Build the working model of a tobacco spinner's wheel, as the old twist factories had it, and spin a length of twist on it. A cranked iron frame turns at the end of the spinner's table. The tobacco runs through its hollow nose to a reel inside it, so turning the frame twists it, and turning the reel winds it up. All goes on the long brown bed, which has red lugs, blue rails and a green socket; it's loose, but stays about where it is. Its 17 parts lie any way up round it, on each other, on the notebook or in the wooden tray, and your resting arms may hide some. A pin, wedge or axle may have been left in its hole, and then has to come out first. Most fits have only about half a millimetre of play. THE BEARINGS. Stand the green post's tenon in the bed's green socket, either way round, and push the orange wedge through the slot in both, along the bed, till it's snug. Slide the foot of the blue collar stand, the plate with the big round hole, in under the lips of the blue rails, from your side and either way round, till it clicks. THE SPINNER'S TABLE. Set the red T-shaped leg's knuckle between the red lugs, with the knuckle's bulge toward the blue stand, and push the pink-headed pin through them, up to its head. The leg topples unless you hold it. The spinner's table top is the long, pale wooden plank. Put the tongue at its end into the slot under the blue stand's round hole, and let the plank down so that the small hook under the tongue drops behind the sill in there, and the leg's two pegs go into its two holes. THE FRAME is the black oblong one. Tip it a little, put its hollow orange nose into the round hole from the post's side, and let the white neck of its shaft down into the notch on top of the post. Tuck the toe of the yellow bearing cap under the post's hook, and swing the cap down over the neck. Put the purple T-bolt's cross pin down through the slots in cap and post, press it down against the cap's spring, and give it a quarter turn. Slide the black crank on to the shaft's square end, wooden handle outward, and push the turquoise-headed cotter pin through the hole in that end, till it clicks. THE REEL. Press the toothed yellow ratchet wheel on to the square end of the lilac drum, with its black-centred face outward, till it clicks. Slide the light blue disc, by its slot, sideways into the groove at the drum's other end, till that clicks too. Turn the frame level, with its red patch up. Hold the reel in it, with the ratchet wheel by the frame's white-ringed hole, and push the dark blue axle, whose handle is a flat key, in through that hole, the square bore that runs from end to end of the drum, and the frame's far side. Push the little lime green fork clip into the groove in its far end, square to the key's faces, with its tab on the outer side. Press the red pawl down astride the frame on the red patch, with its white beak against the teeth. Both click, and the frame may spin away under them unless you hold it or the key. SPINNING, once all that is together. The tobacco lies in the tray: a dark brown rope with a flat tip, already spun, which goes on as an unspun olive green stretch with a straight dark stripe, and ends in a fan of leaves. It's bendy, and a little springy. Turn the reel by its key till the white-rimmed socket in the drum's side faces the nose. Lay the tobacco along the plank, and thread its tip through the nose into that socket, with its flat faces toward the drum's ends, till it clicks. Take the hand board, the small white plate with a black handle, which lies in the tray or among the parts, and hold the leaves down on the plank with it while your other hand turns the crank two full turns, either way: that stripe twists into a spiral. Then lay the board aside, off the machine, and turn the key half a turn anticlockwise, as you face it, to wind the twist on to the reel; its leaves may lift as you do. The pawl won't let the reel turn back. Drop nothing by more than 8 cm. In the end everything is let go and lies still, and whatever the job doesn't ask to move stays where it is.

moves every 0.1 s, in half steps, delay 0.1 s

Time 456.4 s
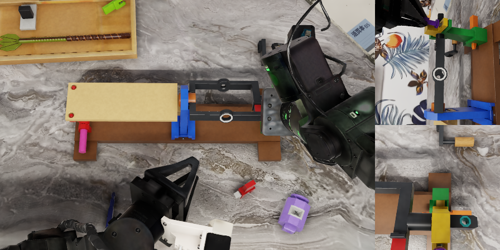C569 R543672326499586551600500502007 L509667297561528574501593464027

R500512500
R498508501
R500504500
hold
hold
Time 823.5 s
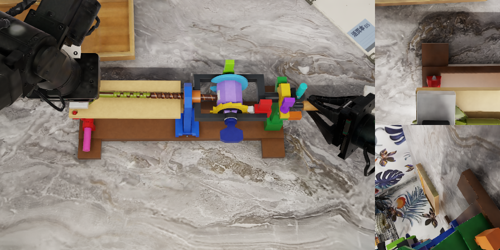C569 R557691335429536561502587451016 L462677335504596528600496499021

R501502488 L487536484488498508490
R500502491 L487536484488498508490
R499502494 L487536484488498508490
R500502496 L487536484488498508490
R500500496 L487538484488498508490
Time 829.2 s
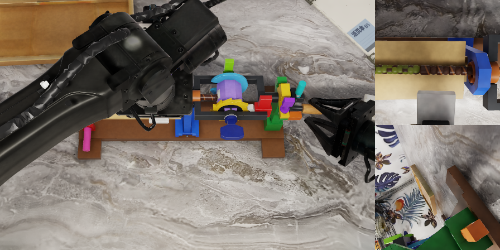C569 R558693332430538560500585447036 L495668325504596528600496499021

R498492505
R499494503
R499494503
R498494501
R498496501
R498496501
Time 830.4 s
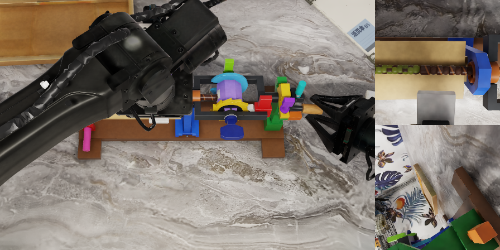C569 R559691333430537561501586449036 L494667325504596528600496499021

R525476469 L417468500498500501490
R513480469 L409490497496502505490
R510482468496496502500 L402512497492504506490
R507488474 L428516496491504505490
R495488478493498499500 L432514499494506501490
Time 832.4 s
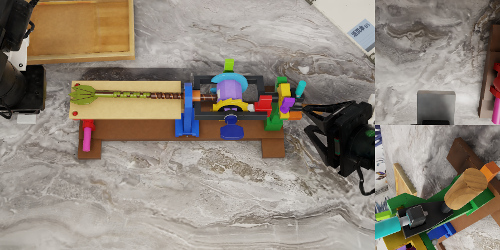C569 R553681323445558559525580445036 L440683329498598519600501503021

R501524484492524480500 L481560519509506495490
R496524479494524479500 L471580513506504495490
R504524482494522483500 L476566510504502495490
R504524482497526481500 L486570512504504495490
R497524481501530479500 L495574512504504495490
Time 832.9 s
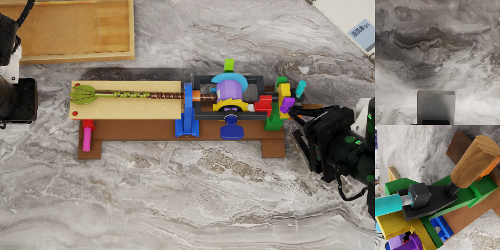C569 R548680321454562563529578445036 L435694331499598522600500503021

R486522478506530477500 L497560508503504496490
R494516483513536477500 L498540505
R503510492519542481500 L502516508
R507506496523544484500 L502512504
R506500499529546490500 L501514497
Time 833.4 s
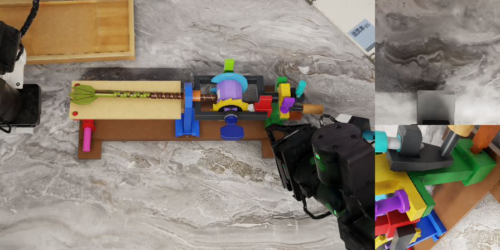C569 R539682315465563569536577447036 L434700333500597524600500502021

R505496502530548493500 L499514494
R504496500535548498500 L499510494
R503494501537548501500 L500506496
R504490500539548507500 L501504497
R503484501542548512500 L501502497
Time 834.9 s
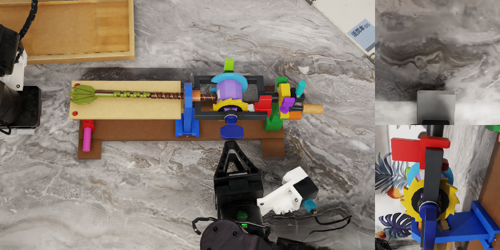C569 R522680310491521597508598480036 L434702332501597524600499501021

R514498493516520510500
R520498494513518507500
R523494497509516504500
R525496496507512501500
R525500496505510497500
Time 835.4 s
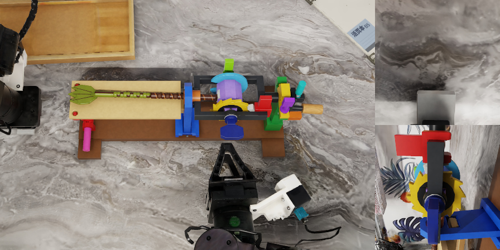C569 R520679309494515599501599485036 L434702332501597524600499501021

R525504496504510495500
R525508496503510492500
R521510496500508491500
R514506497501504493500
R510506497
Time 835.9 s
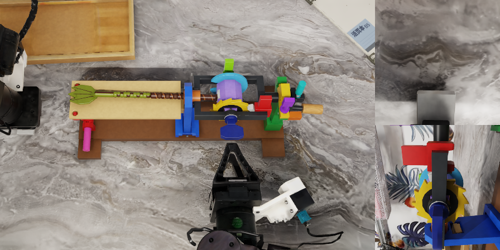C569 R522679309498513599500599487036 L434702332501597523600499501021

R506504499
hold
hold
hold
L500504500
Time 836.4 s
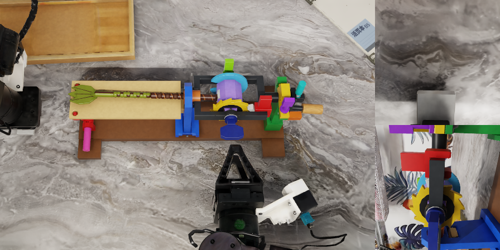C569 R523679309499512599502599488036 L434702332501597523600499501021

L500508500
L500512500
L500516500
L499516503
L501514506
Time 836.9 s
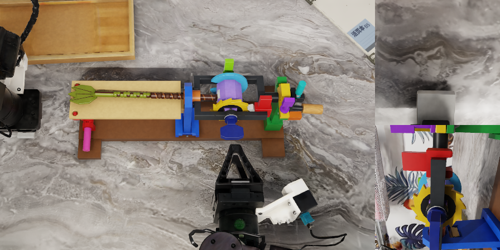C569 R523679309499512599502599488036 L434704331501598522600499501021

L500508509
L500500500500500500490
hold
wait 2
L500500500500500500523
L500500500500500500523
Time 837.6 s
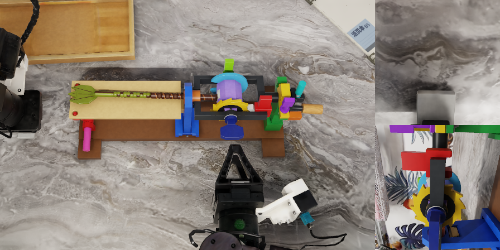C569 R523679309498512599502599488036 L434704331501598522600499501023

L500500500500500500520
hold
hold
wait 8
R498498510497500499492 L501470497
R498496521495500498492 L500440496
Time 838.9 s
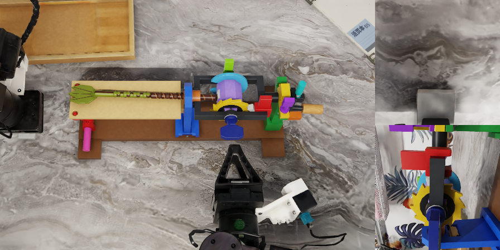C569 R523679309498513599502599487033 L434704330501598521600499501043

R496496522495500498495 L501430497
R490490525495498503500 L504408498
R486486525496496505500 L507402487
R488484524497496504500 L509412482
R488484524 L516412474
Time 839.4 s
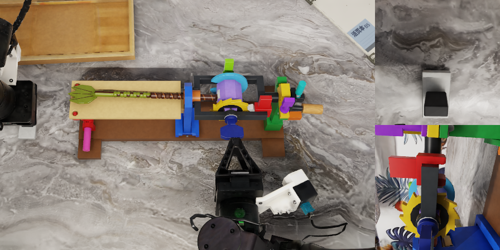C569 R524681313499517599505598483029 L435691330501598522600499501043

R488484524 L520412465
R488484529501498506500 L518414461
R488486529502500508500 L518408461
R481486521504498507500 L516410460
R484486517504498507500 L514416461
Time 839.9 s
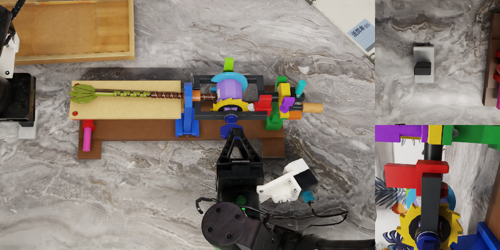C569 R524682317499518598506598482029 L439678325502598522600498500043

R488482515504498507500 L506438468
R488480511504498507500 L503446471
R487482509504498507500 L502450474
R488482506504500507500 L505448479
R489482505504500507500 L502450483
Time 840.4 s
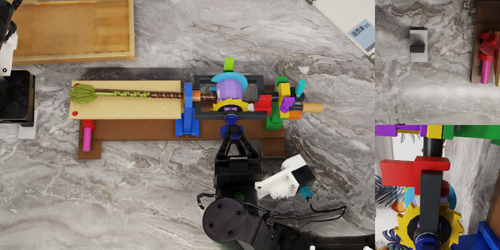C569 R524682318498518598506598482029 L442668321502598520600498500043

R490484507503500505500 L501456484
R492486506 L499462485
R495492503 L500464487
R498496501 L501462488
L500462491505498502500
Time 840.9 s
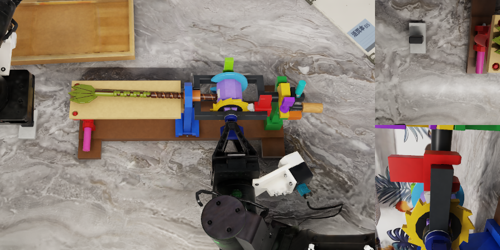C569 R522680319497517599504599483029 L443664318502598519600498500043

L501464493507498501500
L499472494505498502500
L497478495505498502500
L496478497507498501500
L496480500507498501500
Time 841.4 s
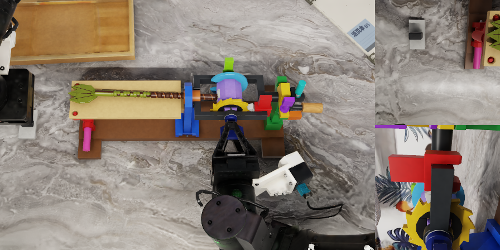C569 R522680319497517599504599483029 L443661317501598518600498500043

L496480500507498501500
L496480500507498501500
L497482499507498501500
L498486501
L500494500
hold
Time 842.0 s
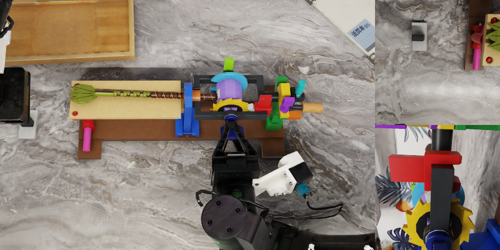C569 R522680319497517599504599483029 L443659317501598522600499501043

hold
hold
R503498501501500502495
R504498503500500500495
R505498502500500500493
R505500502
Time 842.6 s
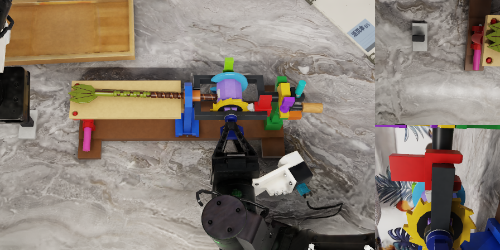C569 R522680319497517599503599483023 L443659317501598522600499502043

R504500500
R504500500
R504500500
R504500500
R504502500500502500480
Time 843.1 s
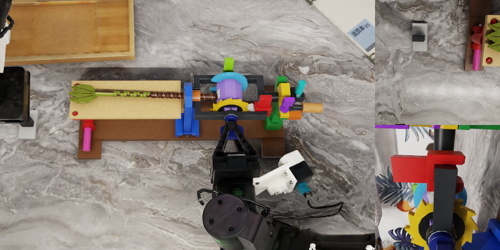C569 R522679319497516599503599484020 L443659317501598522600499502043

R504504498500500500480
R502504499499500498493
R502502499500502500493
R502502499500502500493
hold
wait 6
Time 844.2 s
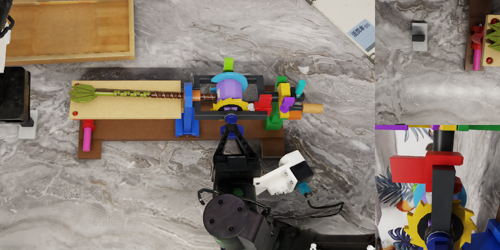C569 R522679319497517599503599483007 L443659317501598522600499502043

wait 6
R503500501500500487493
R503500501501496475493
R503500501500494457493
R502500499502492443493
R502500499502488429493
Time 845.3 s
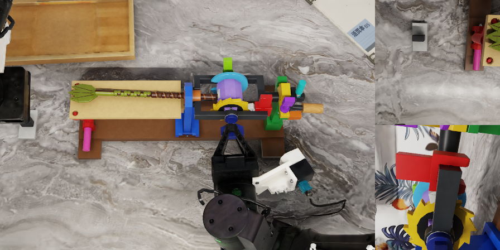C569 R523680319497517599517597484007 L443659317501598522600499502043

R502500499501488419493
R502500499503486413493
R502500499503486409493
R502498499502486407493
R500498500502486407493
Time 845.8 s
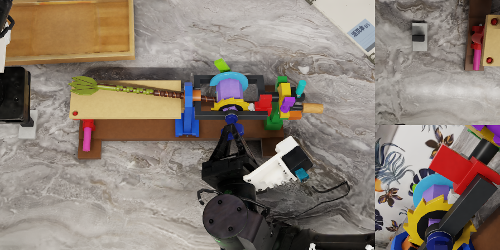C569 R523680319497517599561579488008 L443659317501598522600499502043

R500498500502484407493
R501498502501484405493
R500498500503484404493
R500498500503484404493
R500498500502484407493
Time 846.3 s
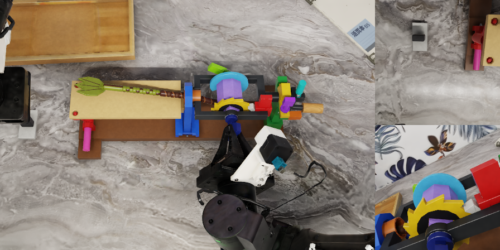C569 R524680319498517599593536496008 L443659317501598521600499502043

R500498500502484407493
R500498500502484407493
R498496501502484407493
R497496499502484407493
R497498499502484407493
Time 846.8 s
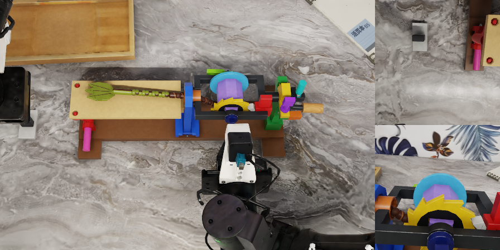C569 R524679319498517599599484504008 L443659317501598522600499502043

R497496499502484407493
R498496501502484407493
R498496501502484407493
R498498501502482407493
R496498500501482410493
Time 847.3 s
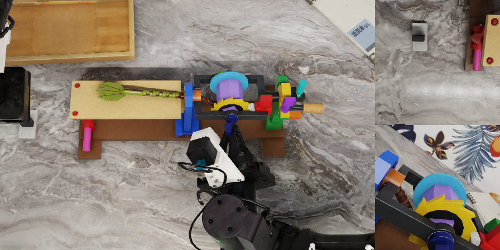C569 R524679319499517599579440511008 L443659317501598522600499502043

R496498500501482410493
R496498500501482410493
R496498500501482410493
R496498500501482410493
R496498500501482410493
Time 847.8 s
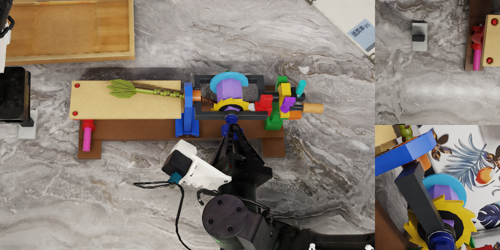C569 R524678319499516599536408516008 L443659317501598522600499502043

R496498500501482410493
R496498500501482410493
R496500500500482412493
R495500498499482415493
R495500498499484424493
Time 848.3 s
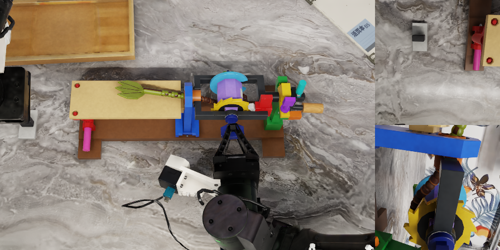C569 R524678319499516599480403516008 L443659317501598522600499502043

R495500498498484431493
R496502500500488444493
R496502500499488454493
R495502498499490467493
R495502498498492479493
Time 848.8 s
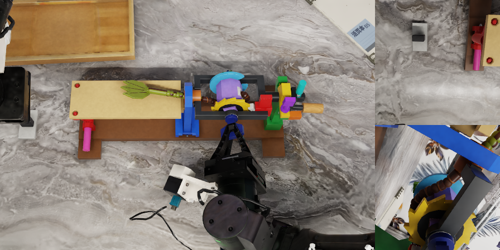C569 R523678319499516599453413514008 L443659317501598522600499502043

R495502498498494483493
R496502500498494487493
R496502500498494487493
R496502500498494487493
R495502498497494490493
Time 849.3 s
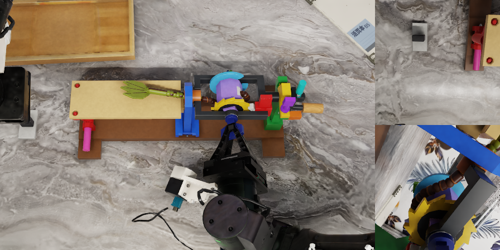C569 R523678319499516599450415513007 L443659317501598522600499502043

R495502498499494494493
R496502500498496496493
R496502500
R496502500
R496502500
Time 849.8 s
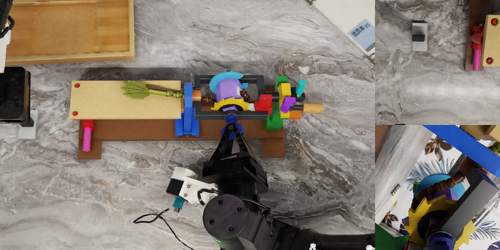C569 R523678319499516599447416513007 L443659317501598522600499502043

R496502500
R496502500
hold
R497502499499500507493
R497502499498500514493
R497502499498502523493
R497502499499504530493
R497502499499504534493
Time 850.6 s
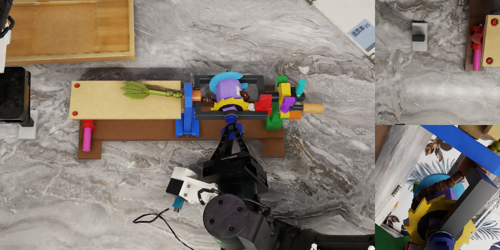C569 R523678319499516599450415513007 L443659317501598522600499502043

R497502499499504537493
R498500501499504534493
R497500499499504530493
R497500499499502525493
R498500501499502521493
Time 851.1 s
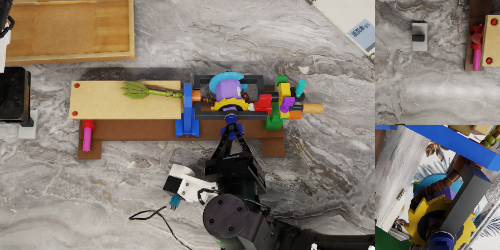C569 R523678319499516599458410514008 L443659317501598522600499502043

R497500499500502518493
R497500499500502518493
R498500501501502515493
R498500501500502513493
R498500501500500509493
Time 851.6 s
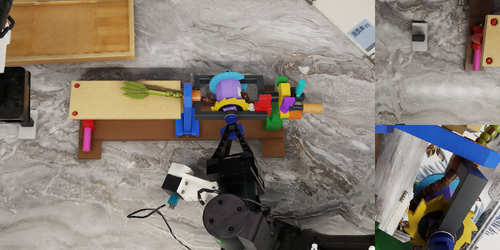C569 R524678319499517599463408515007 L443659317501598522600499502043

hold
hold
hold
R498500501500500500525
R500500500500500500525
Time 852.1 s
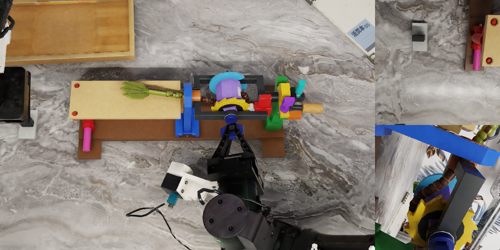C569 R523678319498517599466407515010 L443659317501598522600499502043

R500500500500502500519
R503494501
R504494500
R504492503
R504492503
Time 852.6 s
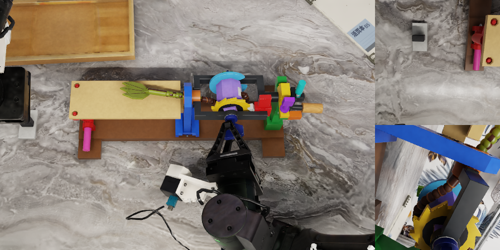C569 R523679319497518598465408516031 L443659317501598522600499502043

R504492503
R503492501
R501494502
R500496500
hold
hold
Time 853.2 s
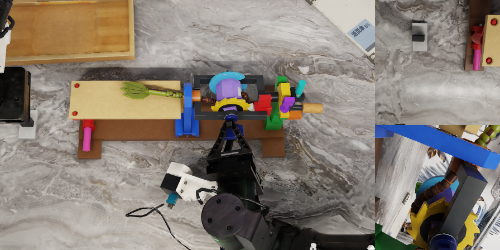C569 R523678319499517599466407516031 L443659317501598522600499502043

hold
hold
R501494475
R501490450
R503486440498500501500
R511486443496502502500
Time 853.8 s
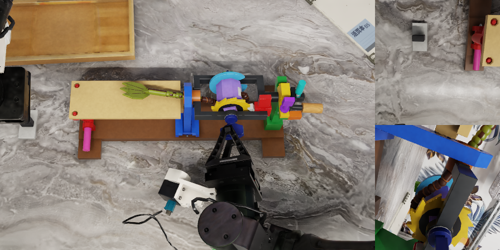C569 R522677315497517599467407515031 L443659317501598522600499502043

R521494467489504501500
R522498482484504504500
R521496494478502505500
R521498496472500507500
R519498497464496509500
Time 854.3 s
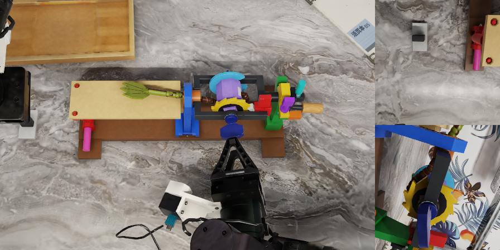C569 R523672310497522598474406520031 L443659317501598522600499502043

R521498498459494512500
R522496495452492516500
R521494494445490519500
R522494491439488522500
R520494487434486525500
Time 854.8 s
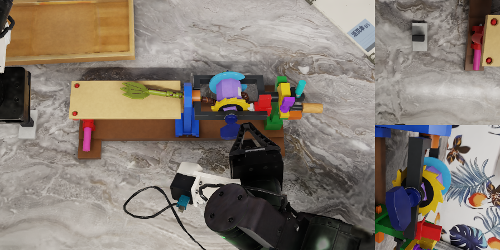C569 R528664313493542591488409541031 L443659317501598522600499502043

R519498481434484525500
R514500475432482526500
R511504469436490528500
R509504466440500531500
R509506464445522533500
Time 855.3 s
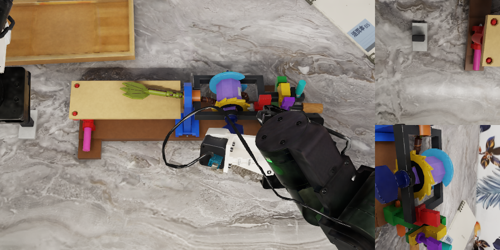C569 R534658315483566573506427568031 L443659317501598522600499502043

R509510469448544534500
R514512470449560533500
R521510476451572532500
R528508476452578534500
R533506476454582533500
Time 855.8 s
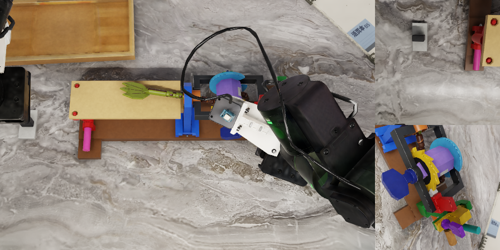C569 R536656313488580559541450576031 L443659317501598522600499502043

R534506474454582533500
R531506473454582533500
R530506471452582534500
R527506470451582532500
R526504467451580532500
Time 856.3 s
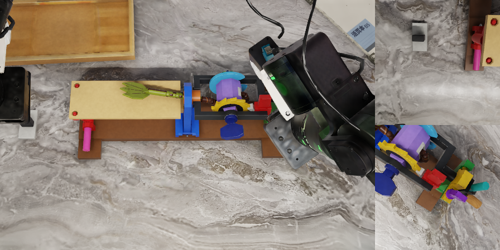C569 R543653313498591541587481546031 L443659317501598522600499502043

R523504466451580532500
R516506465463556524500
R506510468472532515500
R498512470481512507500
R495508478487504505500
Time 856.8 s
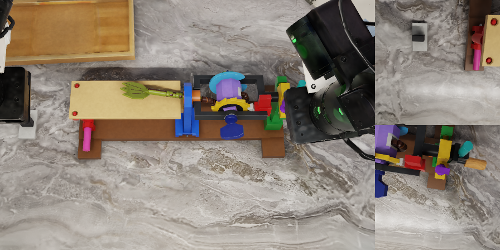C569 R547653311498596527599498515031 L443659317501598522600499502043

R495508482490500503500
R496506484490500503500
R496506488492498502500
R498504492
R498502496
